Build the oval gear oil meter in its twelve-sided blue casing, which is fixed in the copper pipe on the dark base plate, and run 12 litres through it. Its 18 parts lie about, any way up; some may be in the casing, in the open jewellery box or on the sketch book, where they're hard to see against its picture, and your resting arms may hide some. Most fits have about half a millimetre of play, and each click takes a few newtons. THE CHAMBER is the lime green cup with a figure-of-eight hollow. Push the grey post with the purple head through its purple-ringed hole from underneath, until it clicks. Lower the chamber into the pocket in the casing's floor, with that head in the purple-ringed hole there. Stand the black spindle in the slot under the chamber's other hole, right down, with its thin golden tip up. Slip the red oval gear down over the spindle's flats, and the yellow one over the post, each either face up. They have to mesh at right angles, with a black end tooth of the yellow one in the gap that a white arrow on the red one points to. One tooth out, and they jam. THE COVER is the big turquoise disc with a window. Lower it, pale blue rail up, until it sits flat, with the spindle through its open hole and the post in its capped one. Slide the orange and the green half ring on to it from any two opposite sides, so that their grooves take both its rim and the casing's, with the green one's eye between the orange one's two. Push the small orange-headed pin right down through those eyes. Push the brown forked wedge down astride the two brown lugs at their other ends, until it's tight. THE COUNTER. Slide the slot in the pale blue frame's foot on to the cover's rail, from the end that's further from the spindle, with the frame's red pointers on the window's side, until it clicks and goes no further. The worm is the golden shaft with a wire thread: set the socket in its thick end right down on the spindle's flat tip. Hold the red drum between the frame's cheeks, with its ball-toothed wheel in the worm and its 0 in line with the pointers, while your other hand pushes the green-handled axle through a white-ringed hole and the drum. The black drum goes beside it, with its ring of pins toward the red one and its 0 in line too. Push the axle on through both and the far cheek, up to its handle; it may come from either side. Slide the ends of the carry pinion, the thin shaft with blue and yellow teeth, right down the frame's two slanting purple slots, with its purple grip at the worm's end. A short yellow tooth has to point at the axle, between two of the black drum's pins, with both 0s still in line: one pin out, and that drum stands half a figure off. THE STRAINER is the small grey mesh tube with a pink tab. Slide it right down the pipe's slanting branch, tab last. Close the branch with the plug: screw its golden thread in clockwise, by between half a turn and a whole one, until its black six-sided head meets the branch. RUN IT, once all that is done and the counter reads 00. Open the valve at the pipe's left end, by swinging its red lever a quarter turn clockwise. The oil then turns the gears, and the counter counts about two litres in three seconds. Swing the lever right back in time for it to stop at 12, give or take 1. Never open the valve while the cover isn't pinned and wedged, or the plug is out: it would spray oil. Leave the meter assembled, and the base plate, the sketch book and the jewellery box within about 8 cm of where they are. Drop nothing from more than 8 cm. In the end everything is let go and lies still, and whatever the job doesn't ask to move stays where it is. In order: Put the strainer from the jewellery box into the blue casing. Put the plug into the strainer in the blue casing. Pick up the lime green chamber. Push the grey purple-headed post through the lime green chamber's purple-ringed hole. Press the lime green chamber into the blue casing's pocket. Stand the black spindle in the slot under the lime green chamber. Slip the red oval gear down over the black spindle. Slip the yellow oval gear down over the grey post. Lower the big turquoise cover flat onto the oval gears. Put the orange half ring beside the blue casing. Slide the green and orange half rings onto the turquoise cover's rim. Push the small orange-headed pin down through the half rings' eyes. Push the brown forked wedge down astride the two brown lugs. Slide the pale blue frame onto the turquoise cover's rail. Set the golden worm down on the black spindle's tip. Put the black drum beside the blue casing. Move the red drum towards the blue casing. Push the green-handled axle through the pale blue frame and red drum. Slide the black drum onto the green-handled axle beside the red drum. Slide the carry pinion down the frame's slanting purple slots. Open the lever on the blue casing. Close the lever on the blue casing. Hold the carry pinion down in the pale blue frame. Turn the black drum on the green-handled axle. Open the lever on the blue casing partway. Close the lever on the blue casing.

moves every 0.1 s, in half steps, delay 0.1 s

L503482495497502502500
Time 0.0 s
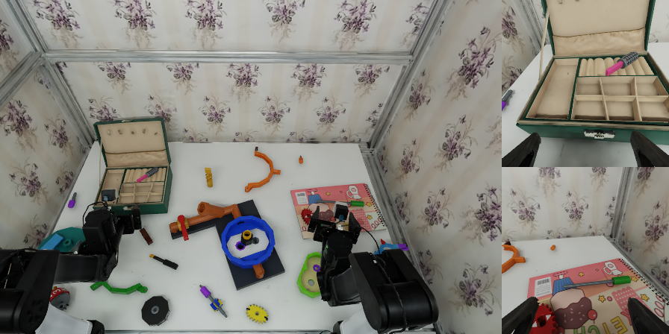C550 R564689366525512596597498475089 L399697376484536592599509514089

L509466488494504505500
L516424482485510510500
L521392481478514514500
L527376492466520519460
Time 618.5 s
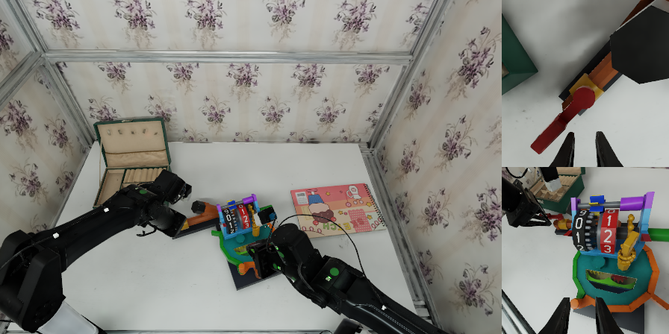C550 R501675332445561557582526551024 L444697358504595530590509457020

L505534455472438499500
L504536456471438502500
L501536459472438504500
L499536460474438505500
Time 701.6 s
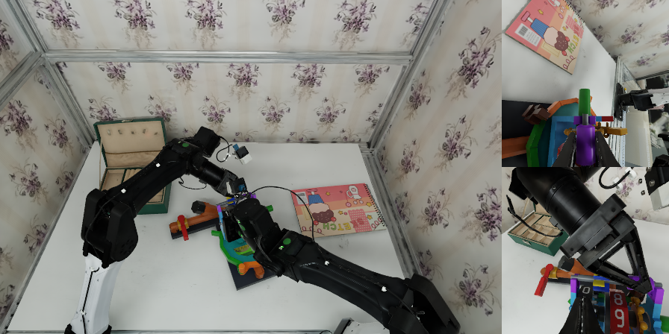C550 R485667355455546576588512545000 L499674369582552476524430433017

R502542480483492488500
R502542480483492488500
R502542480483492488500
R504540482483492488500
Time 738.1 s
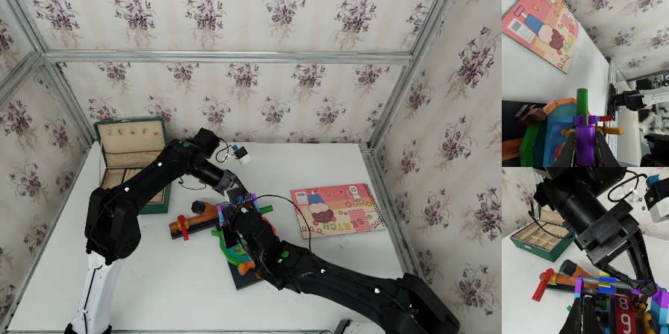C550 R484668354452535581587507548000 L499675369584546471521424438017

R514526482495502497500
R515530483493502498500
R515530486493504498500
R513528485493504498500
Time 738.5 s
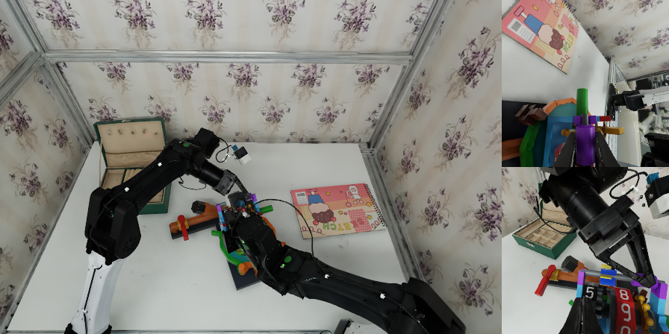C550 R485669351452535581587506549000 L499675369584546471521424438017

R512526483494502499500
R513524487494502499500
R511526489496504498500
R510526490
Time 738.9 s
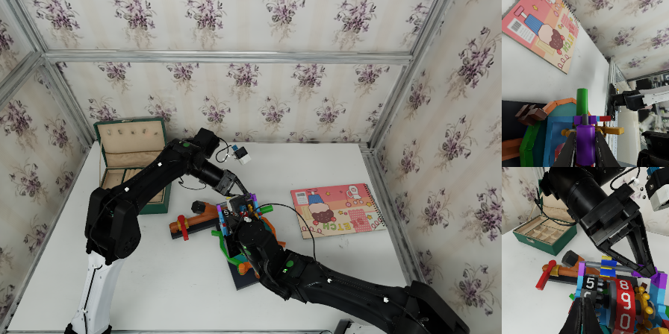C550 R485670349452536580587506549000 L499675369584546471521424438017

R509530488
R509524493
R509520498
R507518502
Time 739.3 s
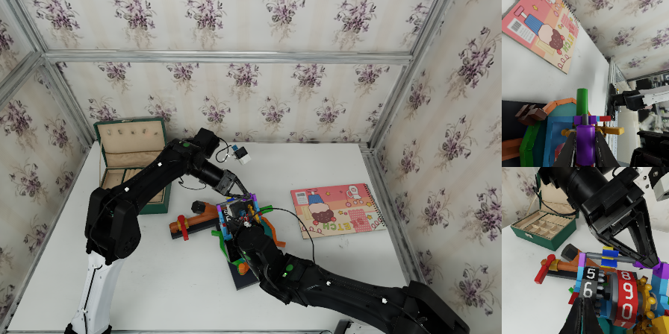C550 R486673347453537580587505549000 L499675369584546471521424438017

R507518502
R507516502
R507516502
R507516502
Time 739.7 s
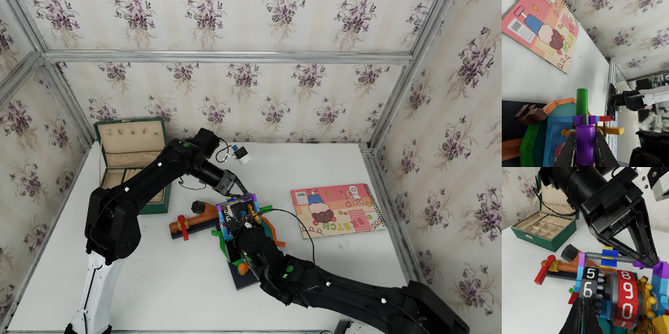C550 R486673347453536580587505549000 L499675369584546471521424438017

R507518502496504501500
R507518502494504499500
R507516502
R504512502
